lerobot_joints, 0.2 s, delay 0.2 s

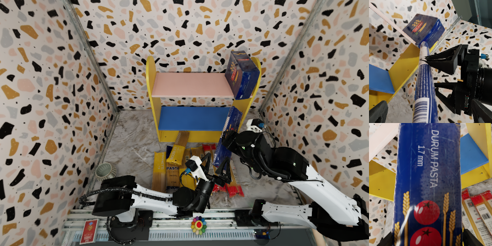R joints 57 63 86 -62 38 67, 228 -138 369, 85 18 -50, -15 -81 -56, 72. L joints -89 90 47 77 -55 -14, 146 -74 353, 83 -45 32, -54 -53 66, 94. Camera -126 59 880, 65 -2 -76, -1 -100 1
{"right_j1.pos": 57.0, "right_j2.pos": 62.8, "right_j3.pos": 85.9, "right_j4.pos": -62.0, "right_j5.pos": 37.8, "right_j6.pos": 67.2, "right_grip.pos": 76, "left_j1.pos": -88.9, "left_j2.pos": 90.1, "left_j3.pos": 47.4, "left_j4.pos": 77.3, "left_j5.pos": -55.5, "left_j6.pos": -14.5, "left_grip.pos": 99}

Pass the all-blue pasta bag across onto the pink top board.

{"right_j1.pos": 56.9, "right_j2.pos": 62.4, "right_j3.pos": 86.6, "right_j4.pos": -56.7, "right_j5.pos": 39.5, "right_j6.pos": 67.1, "right_grip.pos": 35, "left_j1.pos": -88.9, "left_j2.pos": 94.5, "left_j3.pos": 50.4, "left_j4.pos": 80.1, "left_j5.pos": -56.3, "left_j6.pos": -13.7, "left_grip.pos": 100}
